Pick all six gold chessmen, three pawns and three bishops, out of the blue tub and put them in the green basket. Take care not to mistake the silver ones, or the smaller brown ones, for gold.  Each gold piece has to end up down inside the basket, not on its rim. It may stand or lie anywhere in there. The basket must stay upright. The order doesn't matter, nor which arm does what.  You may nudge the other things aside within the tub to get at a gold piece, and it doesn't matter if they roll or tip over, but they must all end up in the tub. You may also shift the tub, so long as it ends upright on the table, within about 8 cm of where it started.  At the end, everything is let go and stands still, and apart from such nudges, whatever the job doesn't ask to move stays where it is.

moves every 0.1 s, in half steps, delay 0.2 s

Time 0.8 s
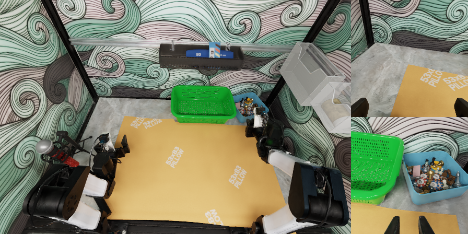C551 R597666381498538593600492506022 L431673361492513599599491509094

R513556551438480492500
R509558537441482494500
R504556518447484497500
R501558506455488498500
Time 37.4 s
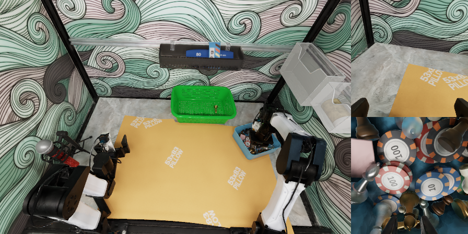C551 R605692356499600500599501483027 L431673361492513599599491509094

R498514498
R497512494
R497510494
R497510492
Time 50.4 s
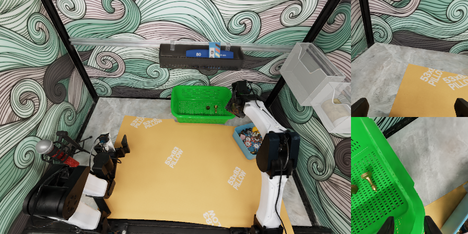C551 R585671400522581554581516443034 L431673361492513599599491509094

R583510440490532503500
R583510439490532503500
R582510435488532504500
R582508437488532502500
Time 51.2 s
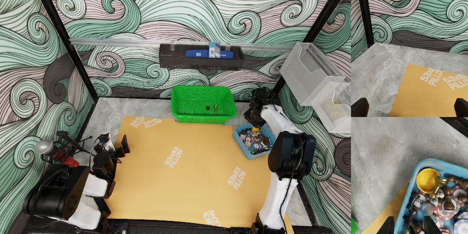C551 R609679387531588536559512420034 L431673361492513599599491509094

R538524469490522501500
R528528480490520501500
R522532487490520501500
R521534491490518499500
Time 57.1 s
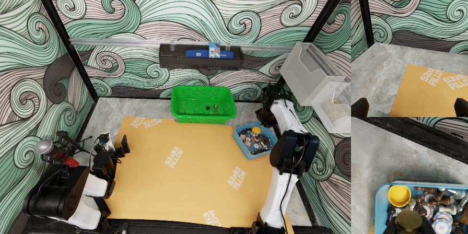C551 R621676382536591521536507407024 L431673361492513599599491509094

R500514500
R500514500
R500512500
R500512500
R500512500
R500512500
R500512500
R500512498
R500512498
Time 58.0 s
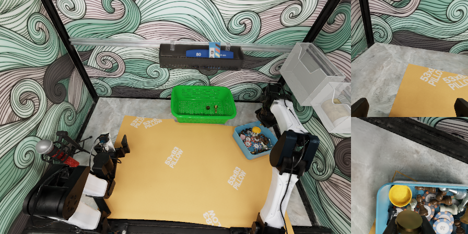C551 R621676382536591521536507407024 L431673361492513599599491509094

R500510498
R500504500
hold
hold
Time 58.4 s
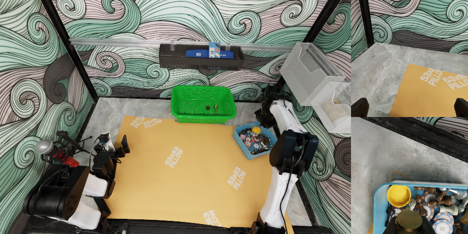C551 R621677382535591520536506407024 L431673361492513599599491509094

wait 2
R478486517503490496490
R456472534509480493490
R438462549513474490490
R431450558515468488490
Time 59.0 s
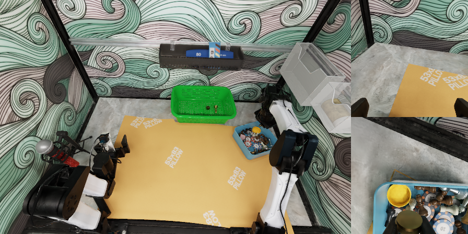C551 R619677383535591520537506407024 L431673361492513599599491509094

R437442559518468485490
R445440560518470485490
R449444555516472486490
R447440559518470485490
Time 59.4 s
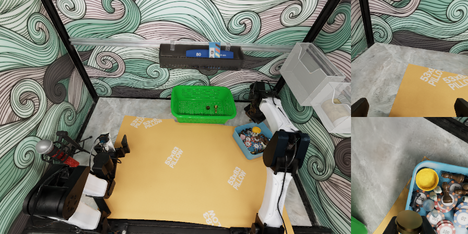C551 R607673390534589531552510415024 L431673361492513599599491509094

R445446558516470484490
R441458556516470484490
R439464559516472484490
R438466561518474485490
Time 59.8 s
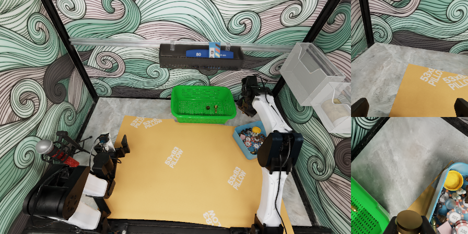C551 R596666398532584543565514425024 L431673361492513599599491509094

R460470548515482488490
R460474548517484490490
R456478550519484489490
R442480562523482489490
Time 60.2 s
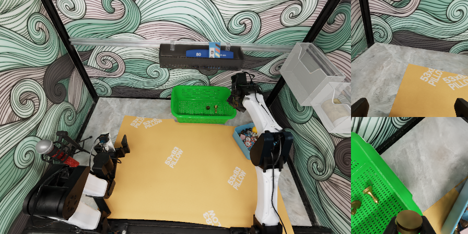C551 R586664405529581551575514435024 L431673361492513599599491509094

R454480551519486491490
R451482555521486491490
R453482557521486491490
R445482568525484491490
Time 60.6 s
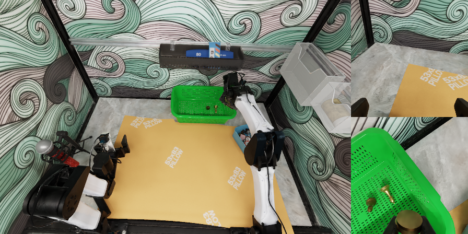C551 R577665411527577558580515443024 L431673361492513599599491509094

R451508569523482489490
R460530566519482489490
R476544562515482490490
R494556557511484490490
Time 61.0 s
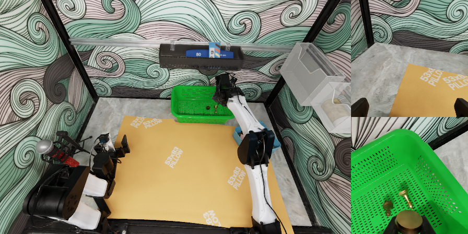C551 R568668419524571566585517451024 L431673361492513599599491509094

R503564554509484491490
R507558550507484493490
R503538540508486497490
R509528535508490497490
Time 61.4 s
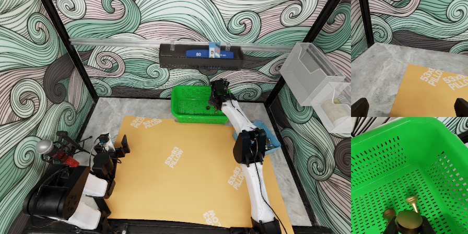C551 R566680426522570568590513458024 L431673361492513599599491509094

R513514535510490499490
R513508535512492498490
R510506533512492498490
R510504531510494499490
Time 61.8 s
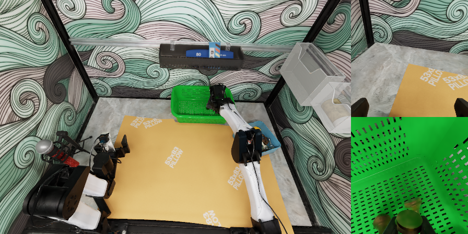C551 R566689428520571568592510462024 L431673361492513599599491509094

R508500527510494499490
R508498527508494501490
R509494525508496501490
R511494525508496501490
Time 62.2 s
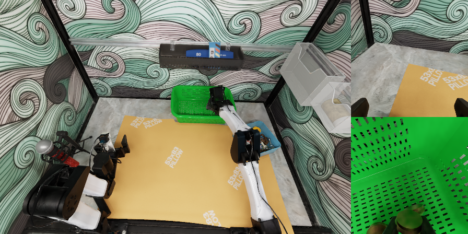C551 R566693430519570569593509465024 L431673361492513599599491509094

R513500518506496499490
R510500515506496499490
R510500513
R510500511
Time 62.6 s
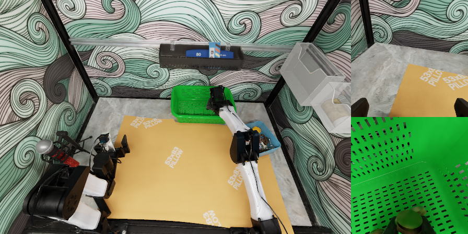C551 R567694432518569570594510466024 L431673361492513599599491509094

R510500511
R509500507
R509500507
R509500507
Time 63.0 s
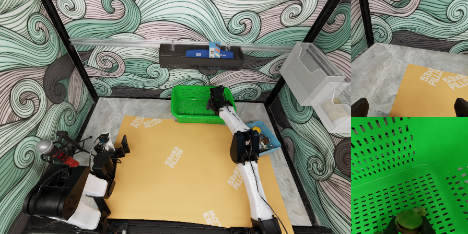C551 R566694433518568571594510467024 L431673361492513599599491509094

R507500505
R503500504
hold
hold
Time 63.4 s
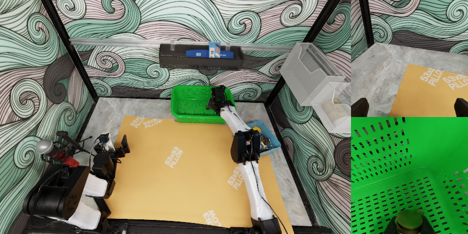C551 R568693433517567572594510467024 L431673361492513599599491509094

hold
hold
R498502498498500500514
R498502498498500500510
R498502498498500500508
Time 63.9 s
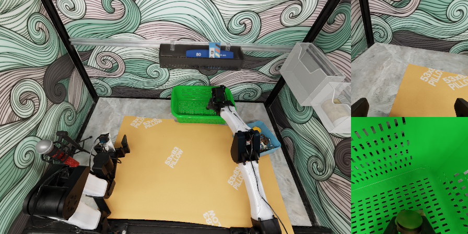C551 R568693434517567572594511468025 L431673361492513599599491509094

R498496500
R498488500
R500484502
R500492500
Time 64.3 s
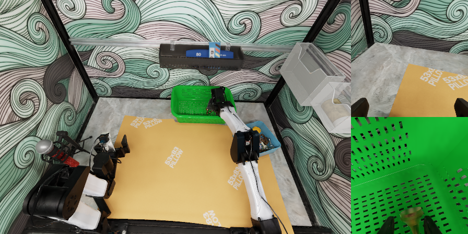C551 R568695433517568571594510468034 L431673361492513599599491509094

R496450482501506508500
R492414467502510516500
R489376451503514522500
R487322451511516525500
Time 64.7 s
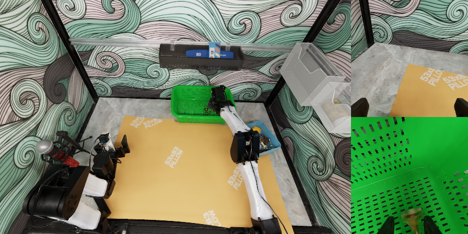C551 R568694434517568572594510467034 L431673361492513599599491509094

R488338471515512520500
R494358454507516523500
R499392436496518527500
R517428413482522531500
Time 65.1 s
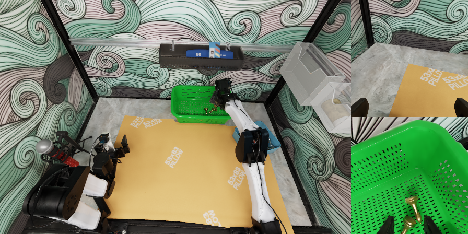C551 R568676427516568571590520461034 L431673361492513599599491509094

R532438405478522533500
R530452419481518527500
R544472421479520527500
R550488419475522527500
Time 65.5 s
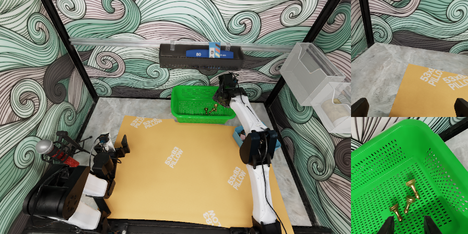C551 R568667417512576564583528452034 L431673361492513599599491509094

R540494424477518523500
R540484422479518525500
R539478418479518527500
R533474427483516522500
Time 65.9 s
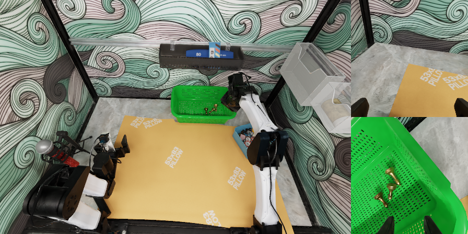C551 R576668408509584553574530440034 L431673361492513599599491509094

R538474424481518525500
R539480416477518525500
R532484423479514523500
R535484417477516523500
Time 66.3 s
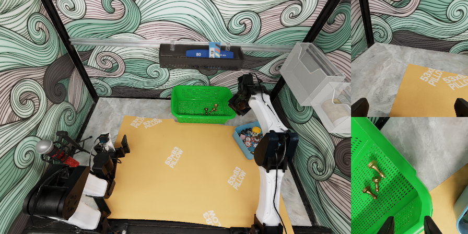C551 R582668399503590544565531431034 L431673361492513599599491509094

R537482412475518526500
R528482420479514523500
R531488415475516526500
R528494409473518528500
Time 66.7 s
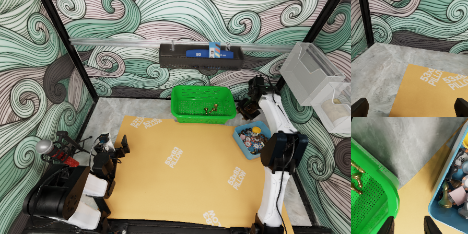C551 R590669390497595532556529422034 L431673361492513599599491509094

R518492425479514523500
R502516437479516523500
R486532453481514523500
R479538460483514520500
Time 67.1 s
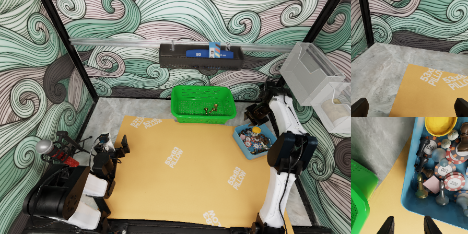C551 R596671380488597521545524414034 L431673361492513599599491509094

R477536477488512518500
R477532491494510513500
R477530497495508511500
R482530498495508509500
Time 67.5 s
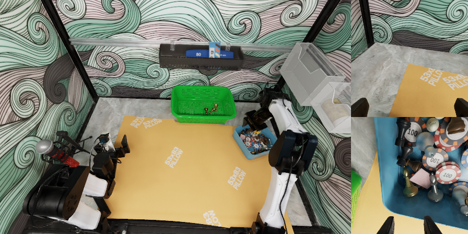C551 R594678376481597514538520410034 L431673361492513599599491509094

R483530496495506507500
R483532494493504507500
R483534492491504505500
R481532492491502505500
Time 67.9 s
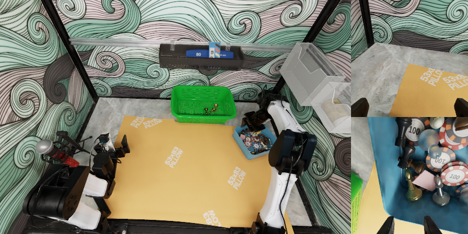C551 R593681377479597515534522409034 L431673361492513599599491509094

R481532490491502505500
R480530489491502507500
R484526486493502505500
R486520486493502505500
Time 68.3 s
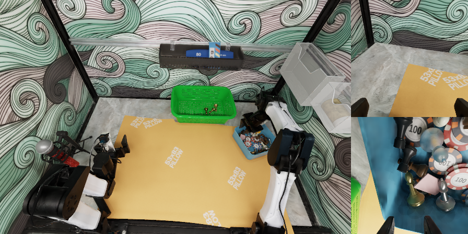C551 R592684378478596514533521408034 L431673361492513599599491509094

R486516488492500503500
R488510487494500503500
R488510487494500503500
R488510487494500503500
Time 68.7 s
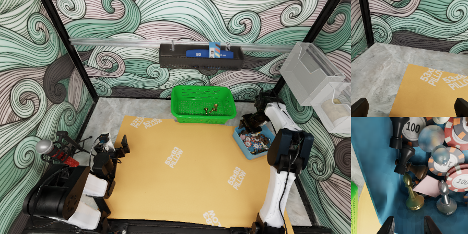C551 R592686378477596514532521408034 L431673361492513599599491509094

R488508489
R493504493
R497500494
R499502494
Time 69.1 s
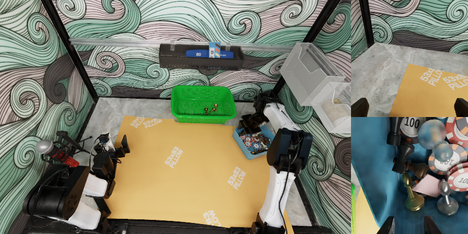C551 R591687377476596513532520407034 L431673361492513599599491509094

R501500494
R501500496
hold
hold
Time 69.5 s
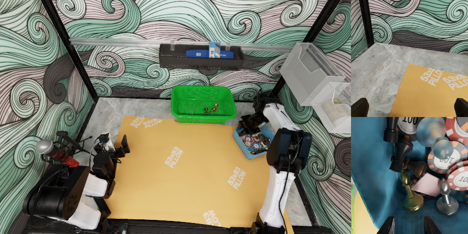C551 R590687377476596512532520407034 L431673361492513599599491509094

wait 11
R496510501
R494524499
R496522499
R495522505
R496518513506500499500
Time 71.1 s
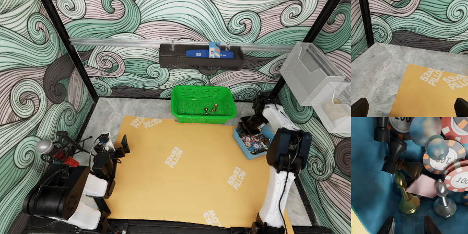C551 R590689375475596510532518407034 L431673361492513599599491509094

R495520511506500499500
R495518511
R493518511
R493518511
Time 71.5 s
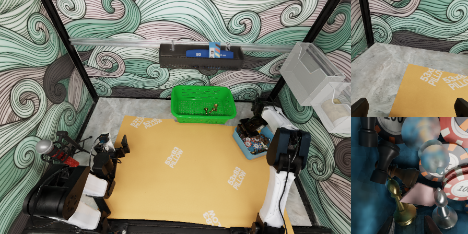C551 R590693375475596510532518407034 L431673361492513599599491509094

R493520509
R493520507
R493518509
R493514507
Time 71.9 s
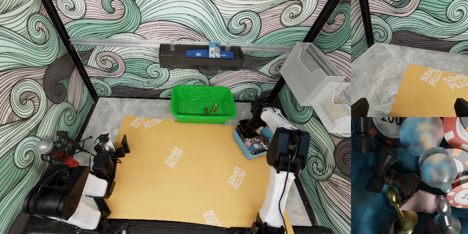C551 R590695375475596511532518407034 L431673361492513599599491509094

R493512507
R493512505
R493510505
R493510505
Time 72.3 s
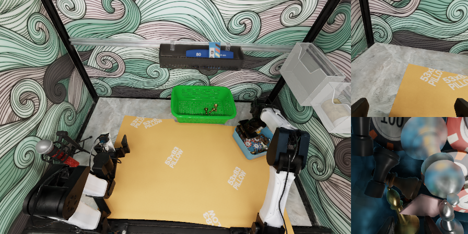C551 R590695376476596512531519407034 L431673361492513599599491509094

R492510503
R492510503
R494508501
R494508501
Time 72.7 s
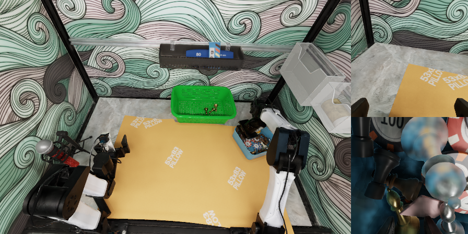C551 R590696376476596512531519407034 L431673361492513599599491509094

R496506501
R498506500
R500506498
R500506498
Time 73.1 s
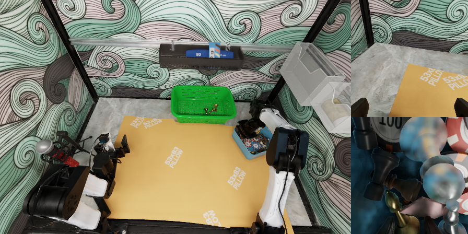C551 R589696376476596512532519407034 L431673361492513599599491509094

R500506500
R500506498
R500506498
R500506498
R500504498
R500504498
R500504498
R500504498
R500504500
R500504498
R500504498
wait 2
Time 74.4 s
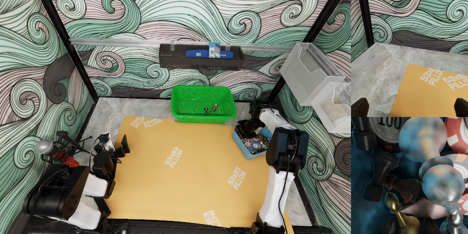C551 R589696376476596512531519407034 L431673361492513599599491509094

hold
hold
R500504498498500500467
R500504498498500500467
